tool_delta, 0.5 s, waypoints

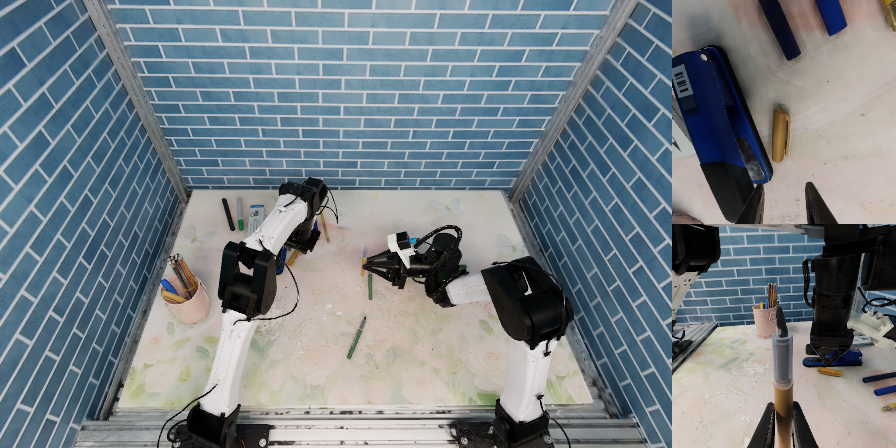R 91 733 482, -100 1 6, 6 3 100, 10. L -103 820 585, -18 98 10, 92 20 -32, 28. Camera 888, 1 77 64, 100 -1 0

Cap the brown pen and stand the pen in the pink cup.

R506499498501501497490 L499499502500498500499
